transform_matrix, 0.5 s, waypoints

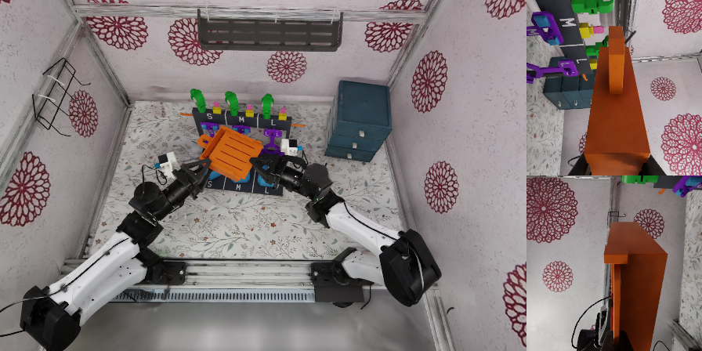R 258 -18 300, 43 90 7, 7 4 -100, 3. L 247 115 292, 74 -68 3, -7 -3 100, 36. Camera -150 -33 972, 48 -1 -88, 0 -100 2
right matrix: 0.898 0.067 0.434 0.258 -0.437 0.040 0.899 -0.018 0.042 -0.997 0.065 0.300; gripper: 0.003
left matrix: 0.675 -0.066 0.735 0.247 0.735 -0.026 -0.677 0.115 0.064 0.997 0.031 0.292; gripper: 0.036

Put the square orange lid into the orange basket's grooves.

right matrix: 0.898 0.067 0.434 0.260 -0.437 0.039 0.899 -0.018 0.043 -0.997 0.065 0.300; gripper: 0.018
left matrix: 0.679 -0.059 0.732 0.247 0.731 -0.028 -0.681 0.115 0.061 0.998 0.024 0.291; gripper: 0.000
